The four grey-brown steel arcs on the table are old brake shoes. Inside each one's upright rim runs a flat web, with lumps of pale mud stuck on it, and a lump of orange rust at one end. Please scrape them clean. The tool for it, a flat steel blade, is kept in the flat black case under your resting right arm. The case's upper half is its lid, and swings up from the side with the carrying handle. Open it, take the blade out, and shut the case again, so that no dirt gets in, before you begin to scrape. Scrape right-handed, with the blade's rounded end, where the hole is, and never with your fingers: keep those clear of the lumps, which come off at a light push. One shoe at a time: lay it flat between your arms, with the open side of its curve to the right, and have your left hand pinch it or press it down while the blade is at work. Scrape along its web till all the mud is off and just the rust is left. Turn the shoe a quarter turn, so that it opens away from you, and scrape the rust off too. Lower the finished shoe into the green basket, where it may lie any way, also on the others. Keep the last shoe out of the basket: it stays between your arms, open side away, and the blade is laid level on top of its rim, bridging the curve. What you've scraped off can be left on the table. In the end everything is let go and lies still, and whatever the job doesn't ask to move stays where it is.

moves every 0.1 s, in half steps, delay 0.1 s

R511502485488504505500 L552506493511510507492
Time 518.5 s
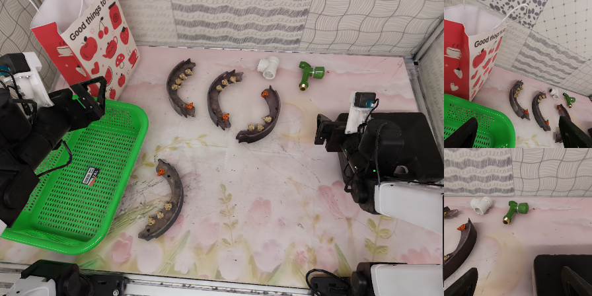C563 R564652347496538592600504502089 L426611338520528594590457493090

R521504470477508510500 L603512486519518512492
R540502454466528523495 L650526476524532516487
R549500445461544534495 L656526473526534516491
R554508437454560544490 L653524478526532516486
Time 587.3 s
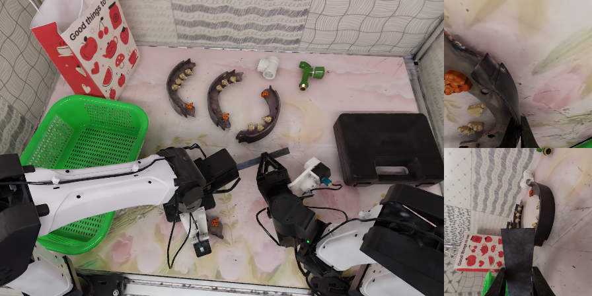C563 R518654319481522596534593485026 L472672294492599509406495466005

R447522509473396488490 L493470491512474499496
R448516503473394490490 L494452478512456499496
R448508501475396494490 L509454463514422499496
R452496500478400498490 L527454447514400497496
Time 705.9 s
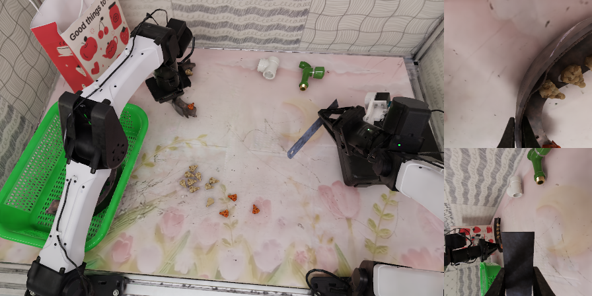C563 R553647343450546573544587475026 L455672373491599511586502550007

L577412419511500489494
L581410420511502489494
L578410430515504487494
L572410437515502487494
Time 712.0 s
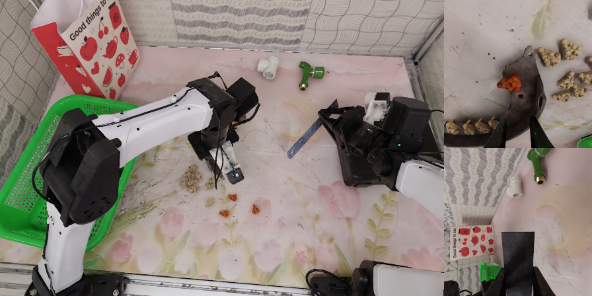C563 R553647344450546574543587475026 L485668331492599513414500449025

R521464552527556508490 L491528507498498502500
R512456569540586518490 L488526505
R484476568543600526490 L490526505498498504475
R478488564543610530490 L490526505498498504475
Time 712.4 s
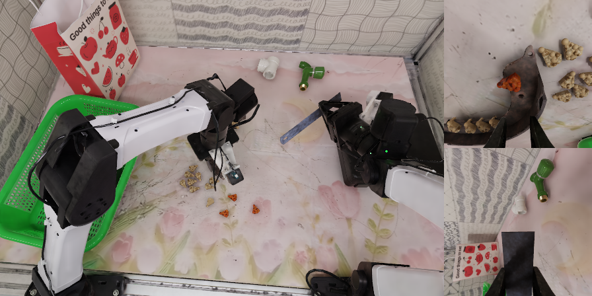C563 R553645348464540584539589475026 L485668331493599514414501450025

R472502561539606527490 L490520505498498502491
R467508553536598521490 L491508507
R465502559530572515490 L495500507
R463498560525550510490 L497498506
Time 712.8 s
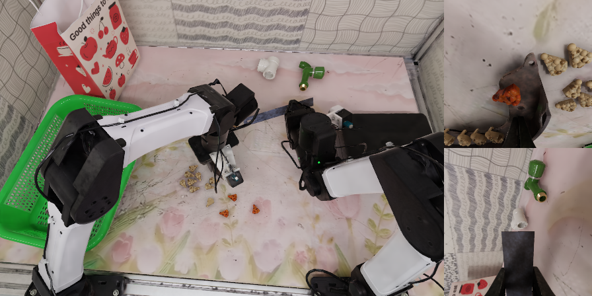C563 R536656358498530595522593471026 L485672331492599514414500450000

R477498552517530506490 L496504504
R482510546508516503490 L496510502
R494510527504510502490 L498510500
R497506510502506502490 L498508498
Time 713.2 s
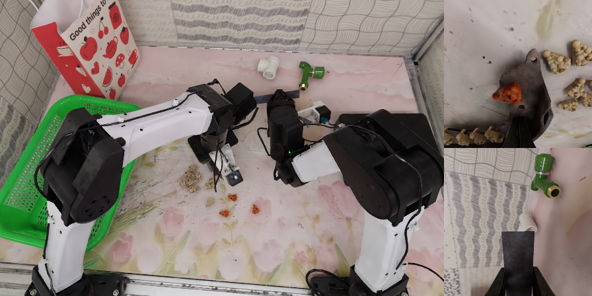C563 R531657366509523597516596476026 L485673331492599514414501449000

R502500500502506500490 L498508498
R502498500502506500490 L498508498
R502498500502506500490 L498508496
R502498500502506500490 L496508496
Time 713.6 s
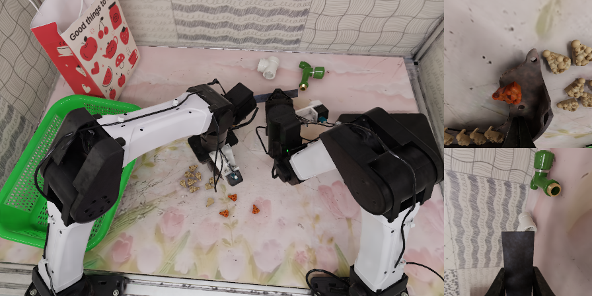C563 R530658368509523597516596475026 L485673331492599514414501449000

L496508496
L496508496
L496508496
L496508496
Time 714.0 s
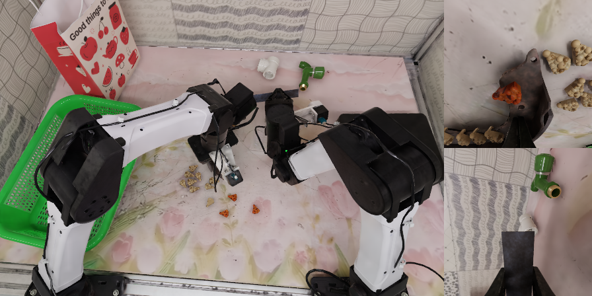C563 R530658368511522597516596476026 L485673331492599514414501449000

L496508496
L496508496
L496508496
L493484493496504504500
L489460489495508507500
L488454499498520502514
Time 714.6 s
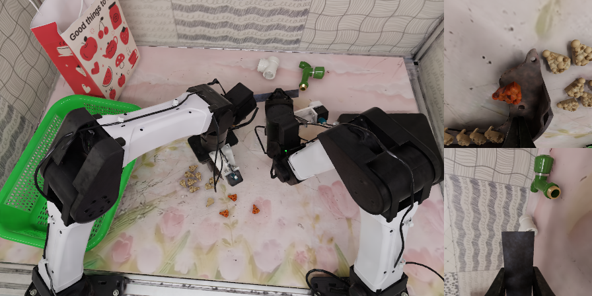C563 R530658368512522597516596476026 L485673331492599514414501449000

L489450509502530500514
L485454513504530496526
L471452509502526498516
L467454507504514500509
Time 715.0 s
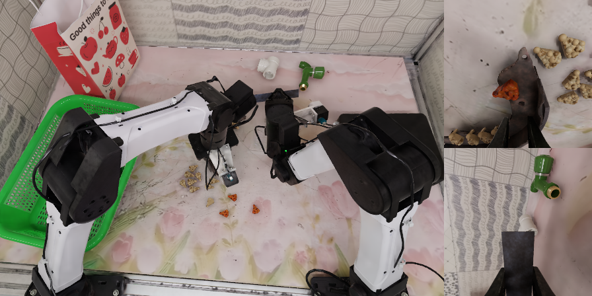C563 R530658368512522597516596476026 L486671332495599513408501461024

L464458503502504504500
L470466505505500506500
L474470506505498506500
L476486506504498504500
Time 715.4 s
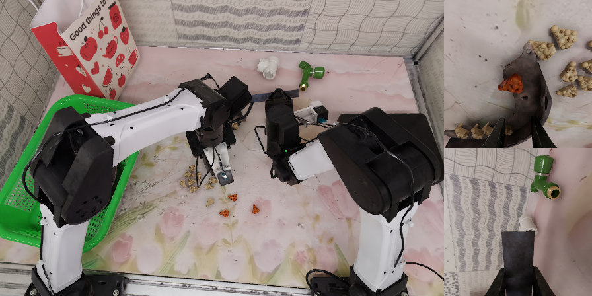C563 R530658368512522597516596476026 L485670332498599514406503466028

L477500508506498503500
L477502508506498503500
L474508504503496506500
L470510499499496510500
L470508499499496510500
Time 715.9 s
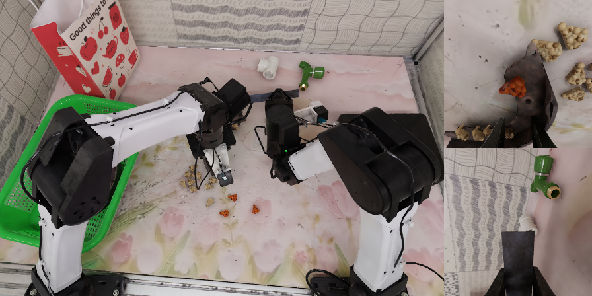C563 R530658368512522597516596476026 L485671333500599516406505466028

L467506495497496510500
L465504493497496512500
L465502493495496513472
L465502493495496513472
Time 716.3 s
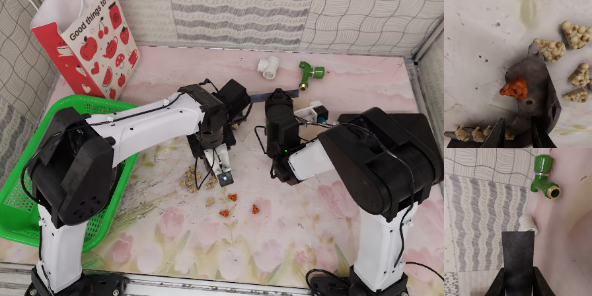C563 R530658368512522597516596476026 L485672333499599516406505466020

L473500494497496508489
L487498495
L489498493
L489496493
L489496493
L489498493
L491498493
L489498493
L489496493496494504500
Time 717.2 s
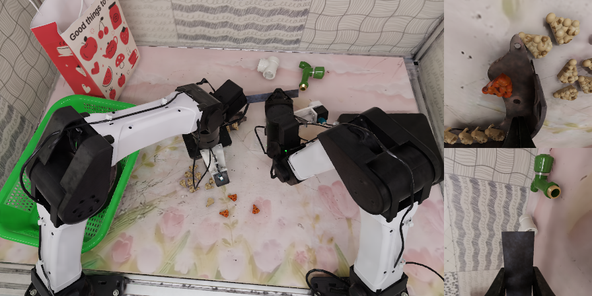C563 R530658368512522597516596476026 L482672333497599516406502465000

L489496491496490504500
R502500500 L487494491496482504500
R504500500 L487492491496476504500
R500500498500504500490 L489492491496478504500
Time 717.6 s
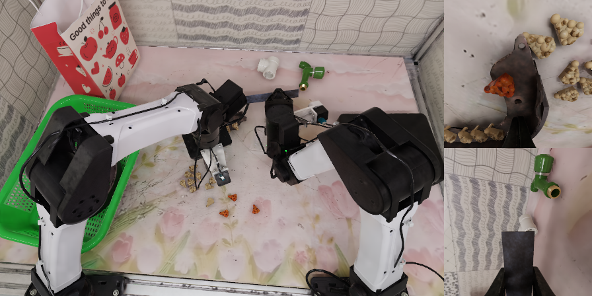C563 R530658368511522597516596476026 L482672333497599516408503461000

R498502496 L489492493497482506500
R495502494500506500490 L489492493497490506500
R495502494500508500490 L491492495497494506500
R495500494500508500490 L493500495497498506500
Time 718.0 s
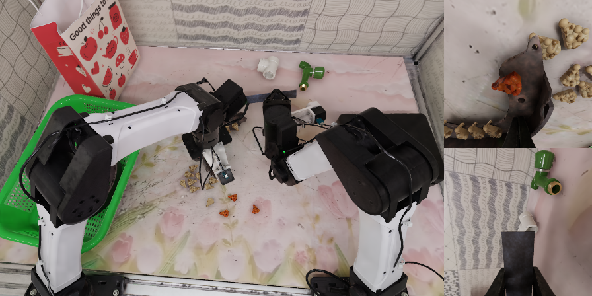C563 R529658367511522597515596476026 L482672333496599516411504455000

R496500496500508500490 L491506495497498506500
R500502496498506500490 L493506495497498506500
R506506497498506498490 L493506495497498506500
R510508497496506498490 L493506495497498506500
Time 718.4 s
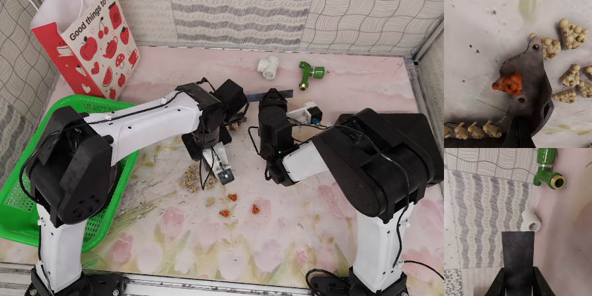C563 R526657367512521597514596478026 L482672333496599516411504454000

R510508497496506498490 L493506495497498506500
R510508497496506498490 L493506495497498506500
R510506497498504496490 L493506495497498506500
R508504499 L494506497497500506500
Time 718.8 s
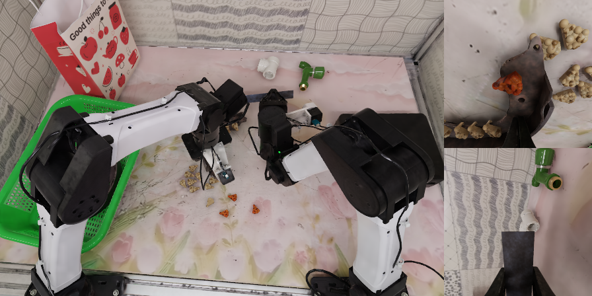C563 R527657367513522597514596477026 L482672333496599515411503454000

R506502499 L494506497
R504502500 L494506497
R504502500 L494506497
L494506497
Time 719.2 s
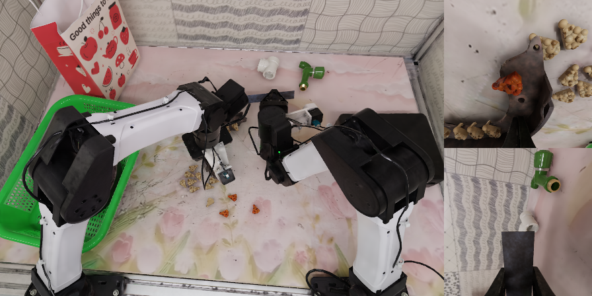C563 R527658367514522597514596476026 L482672333494599515411502454000

L494506497
L489484489494500505500
L482462484493500507500
L487444487494500505500
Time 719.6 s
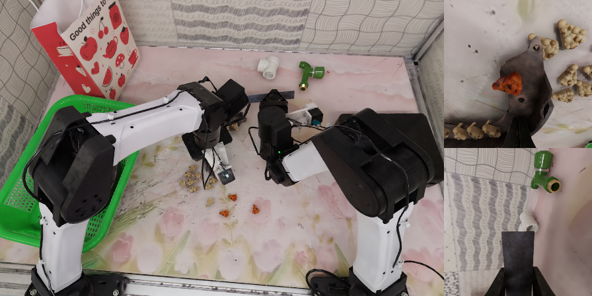C563 R527658367514522597515596476026 L482672333494599515411502454000

L495434494
L504446504504502496500
L520460516509502487500
L537470529514502479500
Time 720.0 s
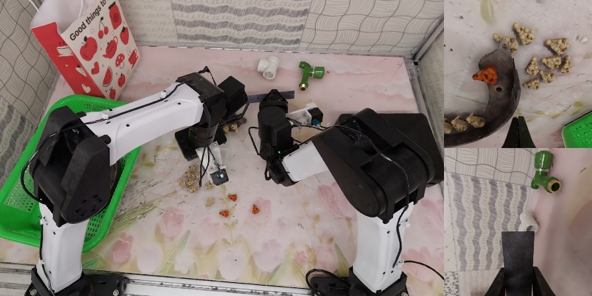C563 R527658367514522597515596476026 L476666328483598507412488454000

L548470536518504474500
L548474540518508472514
L546476544519514470514
L540478544517514470526
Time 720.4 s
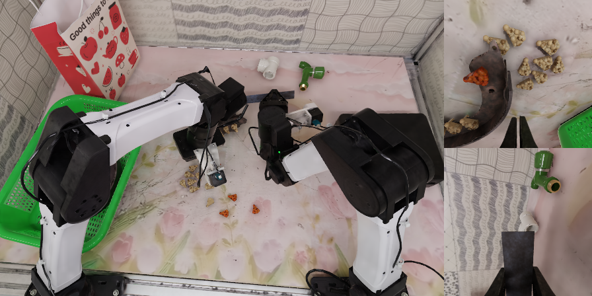C563 R527658367514522597515596476026 L475666328481598506412486454008

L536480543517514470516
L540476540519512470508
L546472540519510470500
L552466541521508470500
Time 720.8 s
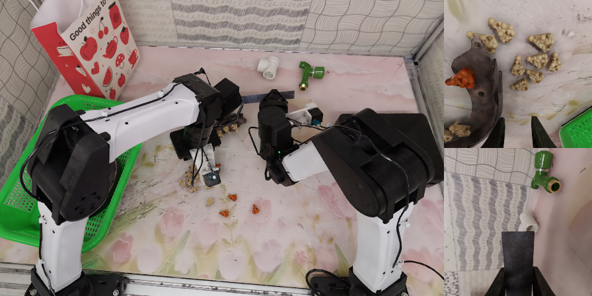C563 R527658367514522597515596476026 L472668328480598505411484458029

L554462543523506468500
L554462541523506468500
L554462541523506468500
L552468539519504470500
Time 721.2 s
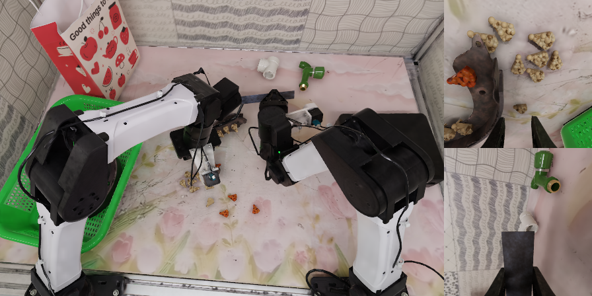C563 R527658367514522597515596476026 L473667329482598507410487459029

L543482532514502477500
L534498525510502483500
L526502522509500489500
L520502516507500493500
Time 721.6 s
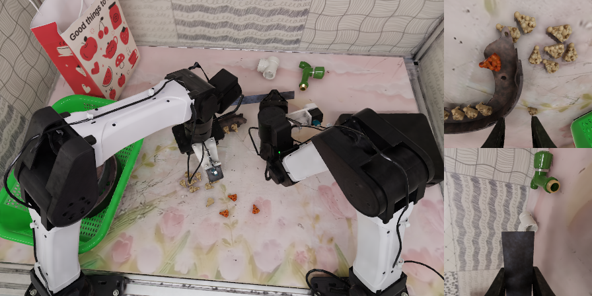C563 R527658367514522597515596476026 L477664332491599513408497460029

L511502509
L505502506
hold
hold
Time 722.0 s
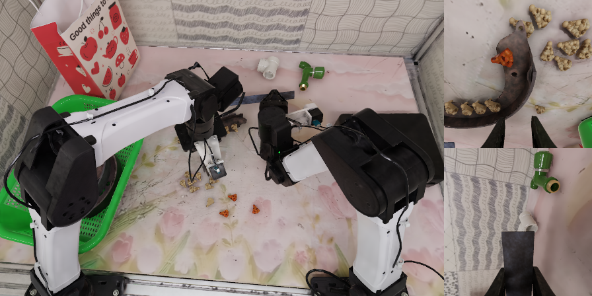C563 R527658367514522597515596476026 L479663333494599515408500460029

hold
L500510502500500500500
L498520504502500498500
L498534502
L496546498
L496540496
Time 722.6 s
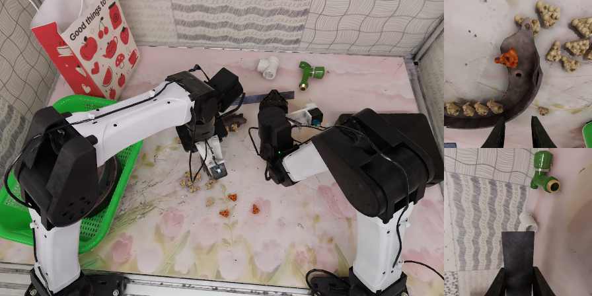C563 R527658367514522597515596476026 L479665334495598517408502460029

L494536497
L491538495496500502500
L489540491494500505500
L487532491494500505500
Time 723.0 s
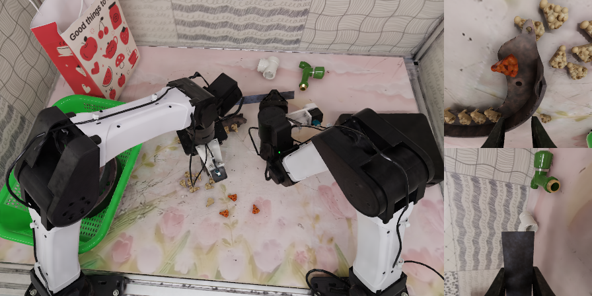C563 R527658367514522597515596476026 L480668334496598518408504460029

L487530489493500507500
L485530487493500507500
L487528489493500507500
L489528489492500505500
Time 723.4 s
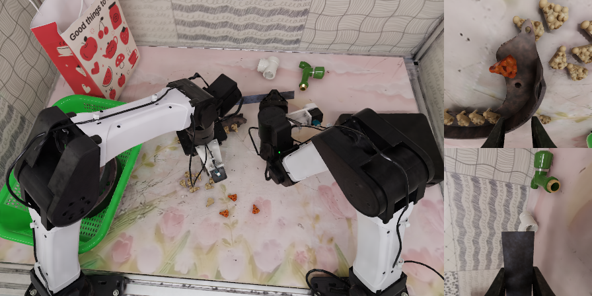C563 R527658367514522597515596476026 L479669334496598518408504460029

L489528489492500505500
L489528489492500505493
L489524491494500505493
L491516493496500504495
L498504498
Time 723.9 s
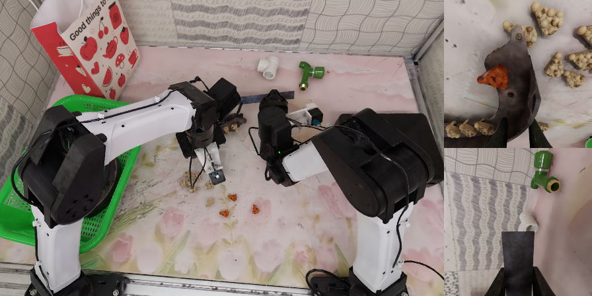C563 R527658367514522597515596476026 L478672333494599515408501460022

hold
hold
L500498500500500500489
L500498500500500500489
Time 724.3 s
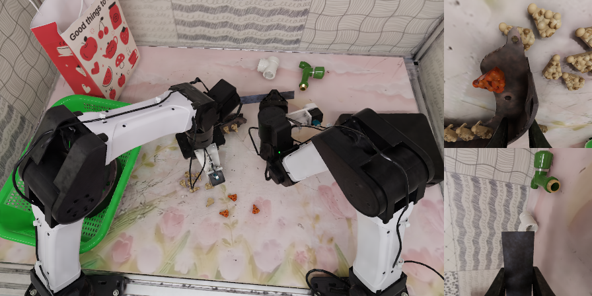C563 R527658367514522597515596476026 L478672333494599515408500460019

L502498502500500500484
L502498502502496500484
R496502500498502500490 L500498502502492500487
R492502501 L480498504503488506494
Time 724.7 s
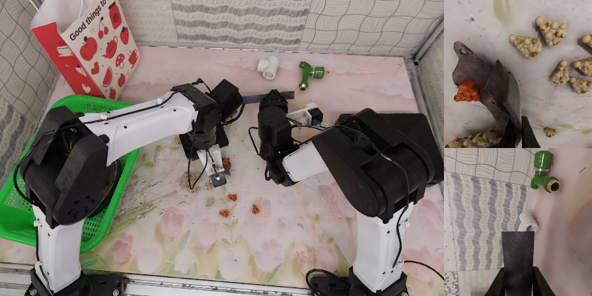C563 R527658367514522597515596476026 L481672332498599514407503464007

R492502501 L478500502501488506494
R488500503 L478500502501486508494
R484498503 L480502502501486508494
R482496506 L480506502501486508494
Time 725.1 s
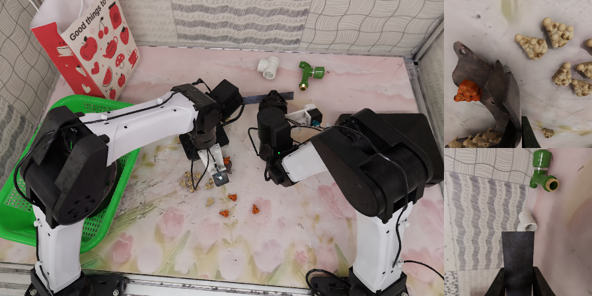C563 R527658366513522597515596476026 L481672332498599514409504459007

R488496505 L480506502501490508494
R492498503 L480504502499494508494
R496498502 L480504502499496510494
R498498502 L480504502499498510494
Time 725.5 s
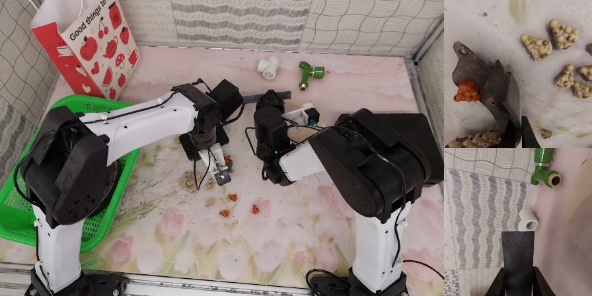C563 R525658367513522597515596476026 L481672332498599514410504456007

R496498502 L480504502499498510494
R496498502 L480504502501498508494
R496498502 L480506502501498508494
L480506502501498508494
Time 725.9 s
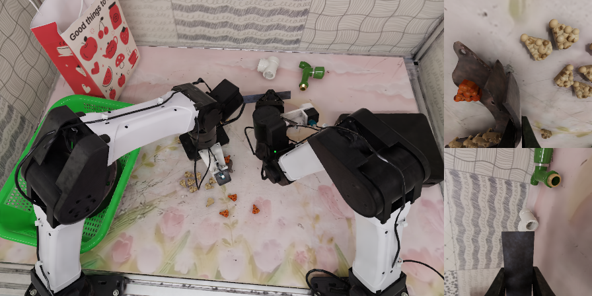C563 R525658367514522596515596476026 L481672332497599514410504456007

L480504502501498508494
L480504502501498508494
L480504502501498508494
L480506502501498508494
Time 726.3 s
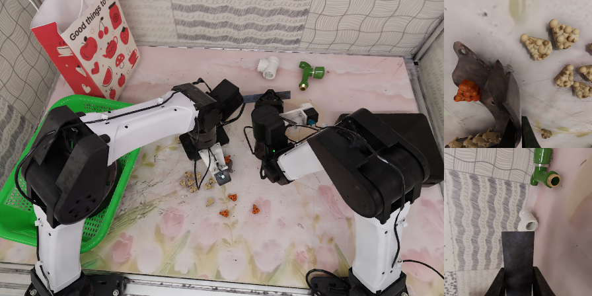C563 R525658367515523596515596475026 L481672332497599514410504456007

L480504502501498508494
L480504502501498508494
R512496499502500502490 L486508501501496508494
R524496496 L492510499501496508494
R526496496504504502490 L494510499501496508494
R524494494 L496512498501498508494
R518500494506508503490 L496512498501498508494
R515514491506514503490 L496512498501498506494
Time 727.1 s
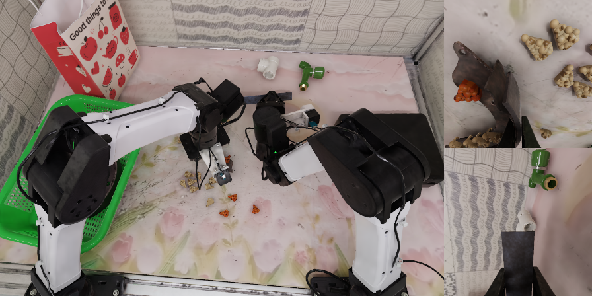C563 R526659366516523596515596475026 L481672332496599514411503455007

R509534485504516502490 L496512498501498506494
R504550484502516500490 L496512498
R495534488502508500490 L494512499
R494510497504502502490 L496512498
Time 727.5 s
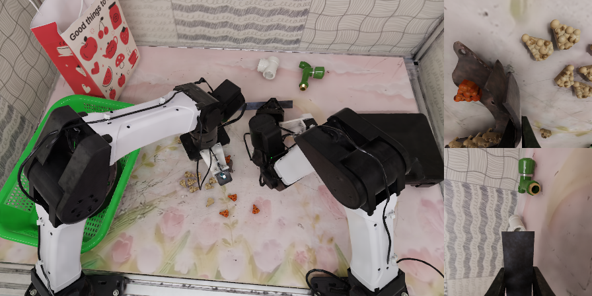C563 R527665365522523595513596474026 L481672332496599514411503455007

R490506497500496498490 L494512499501502506494
R485506493500490498490 L494512499501502506494
R471506491500482498490 L494512499501502506494
R457508486500474498490 L494512499501502506494
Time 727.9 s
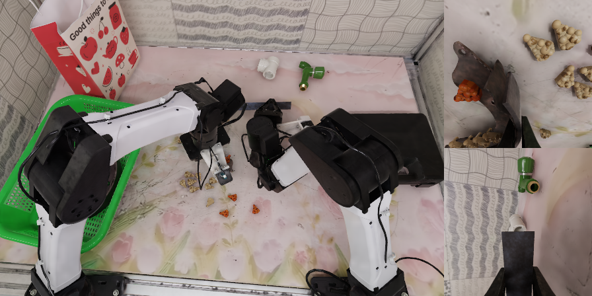C563 R526665365522521595512596476026 L481672332496599514411503454007

R446508485500462496490 L494512499501502506494
R443506487500454496490 L494512499501502506494
R445506491499448494490 L494512499501502506494
R441508493497440494490 L494512499501502506494
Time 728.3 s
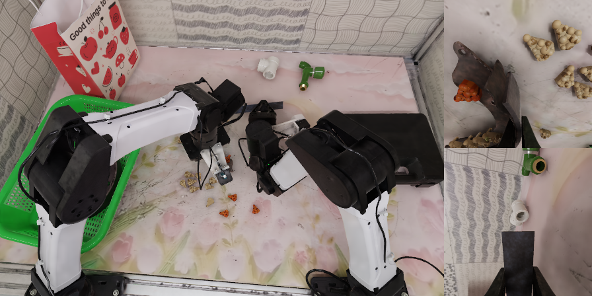C563 R520665364510520597515597479026 L481672332496599514411503454007

R443512495497438492490 L494512499501502506494
R445514497497438492490 L496512498501502506494
R443514497497438492490 L494512499501502506494
R437516496497436492490 L494512499501502506494
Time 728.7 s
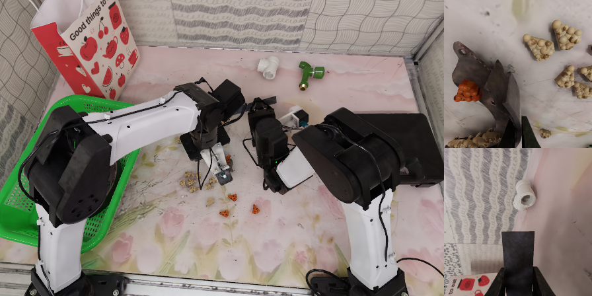C563 R516665366490520597519596482026 L481672332496599514411503454007

R433516494495436492490 L494512499501502506494
R429518491495436492490 L494512499501502506494
R429518489495436492490 L494512499501502506494
R435520488495440492490 L494512499501502506494
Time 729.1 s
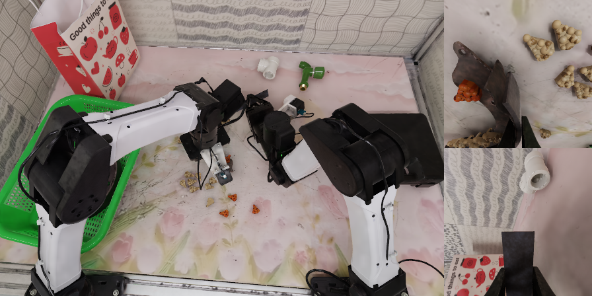C563 R511664369470520593524596487026 L481672332496599514411503454007

R436520484495440492490 L496512498
R436520480495440492490 L496512498
R435518474497436490490 L494512499501502506494
R435518466499434490490 L494512499501502506494
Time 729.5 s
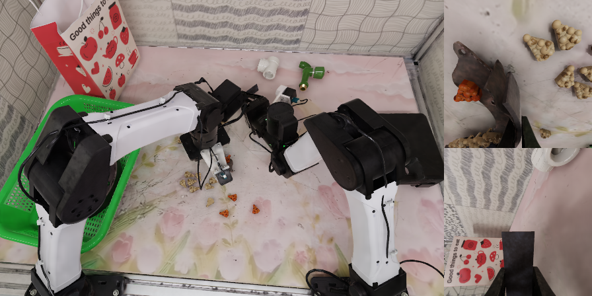C563 R506664371453520586527596493026 L481672332496599514411503454007

R441516465501434490490 L494512499501502506494
R444514463501434490490 L494512499501502506494
R461512466499444492490 L496512498
R477512468499454494490 L494512499501502506494
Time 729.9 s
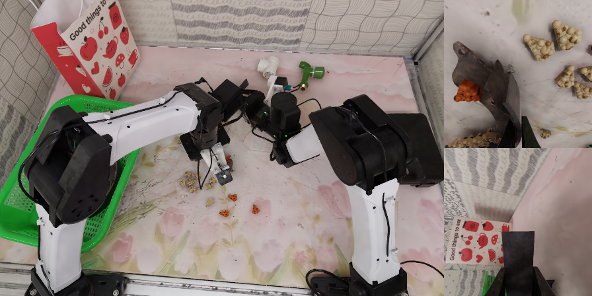C563 R501663372438519576531595502026 L481672332496599514411503454007

R501516468495466494490 L494512499501502506494
R515516468493476495490 L496512498
R529510471489480495490 L494512499501502506494
R538502474489482493490 L494512499
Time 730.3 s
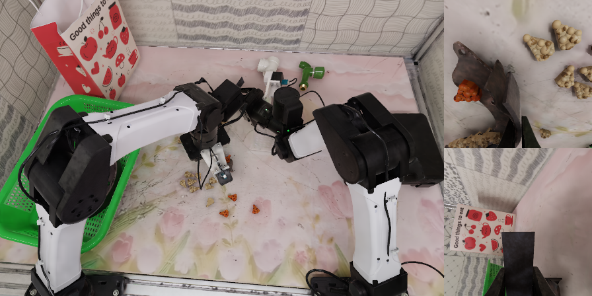C563 R499661372429517568530595507027 L481672332496599514411503454007

R538500478489484493490 L494512499
R537494483493488493490 L494512499
R529484487500492496490 L494512499
R515468489504492500490 L494512499
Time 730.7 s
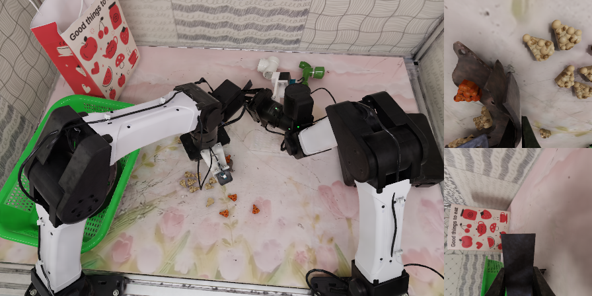C563 R505663371428524565532595502026 L481672332496599514411503454007

R511458493508494501490 L496512498
R510454495510494501490 L496512498
R514450497510494501490 L494512499
R516450499512496501490 L494512499
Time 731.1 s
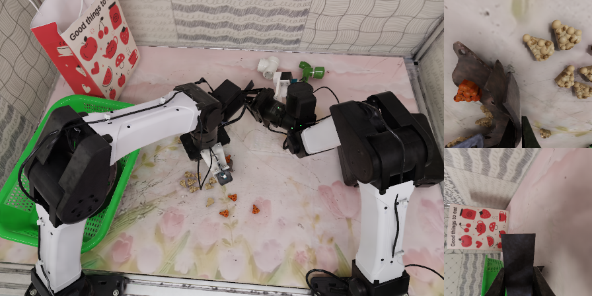C563 R505663371427525564533594501026 L481672332496599514411503454007

R514452497512496501490 L494512499
R508458495510494501490 L494512499
R505462493510494501490 L494512499
R503464494508494501490 L494512499
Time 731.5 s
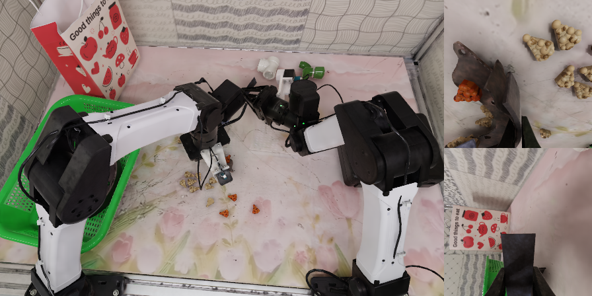C563 R507661371427524564533594502026 L481672332496599514411503454007

R505462493510494503490 L494512499
R503462494510494503490 L494512499
R504466496510496501490 L494512499
R502478496506496501490 L496512498
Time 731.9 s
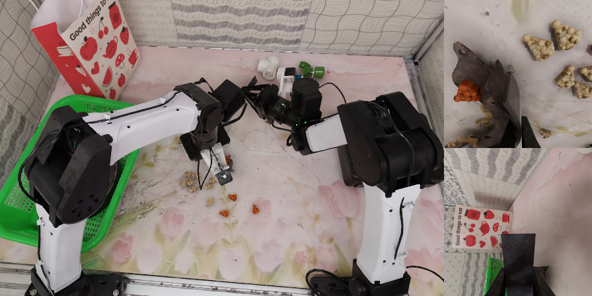C563 R507659371426523564532595504026 L481672332496599514411503454007

R500490496 L496512498
L494512499
L494512499
L494512499
